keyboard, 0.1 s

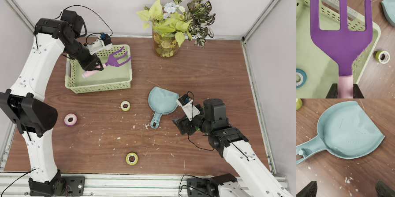R 148 697 209, -44 76 48, 78 6 62, 74. L -195 619 397, 40 91 7, 54 -18 -82, 19. Camera 777, 1 93 38, 100 -1 0

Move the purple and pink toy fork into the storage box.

R> a6 r1 L> a6 f7 w4 x19
